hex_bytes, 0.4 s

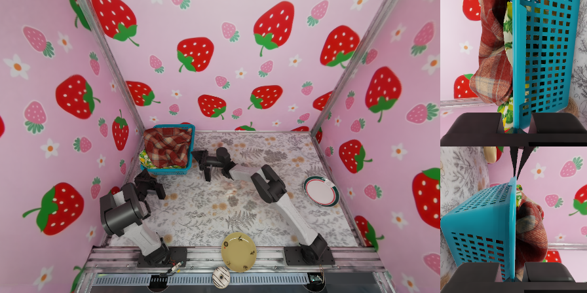R -148 786 612, -99 3 15, -3 -100 0, 3. L -385 784 492, 14 16 98, 0 99 -16, 4. Camera 890, 0 77 64, 100 0 0

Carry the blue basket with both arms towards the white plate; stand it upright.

98F7E6728806663803FFF7FE8077D57F8993833FFF
